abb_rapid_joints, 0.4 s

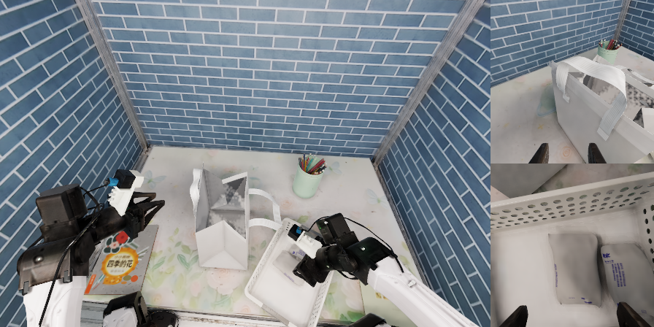R joints 29 60 40 -48 -15 -23, 183 -158 112, 20 40 -90, 82 -57 -6, 76. L joints 22 40 58 -51 52 27, 219 250 333, 76 -54 -35, -58 -82 1, 33. Camera -82 6 816, 68 4 -73, 8 -100 1
T_ROB_R: MoveAbsJ [29.2,60.1,40.1,-47.7,-14.7,-23.3], vmax, fine, tool0;
T_ROB_R: g_MoveTo 76.2;
T_ROB_L: MoveAbsJ [22.4,40.5,57.7,-51.2,52.4,27.4], vmax, fine, tool0;
T_ROB_L: g_MoveTo 33.1;

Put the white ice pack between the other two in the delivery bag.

T_ROB_R: MoveAbsJ [31.6,61.3,39.7,-43.1,-13.5,-25.0], vmax, fine, tool0;
T_ROB_R: g_MoveTo 76.8;
T_ROB_L: g_MoveTo 33.5;
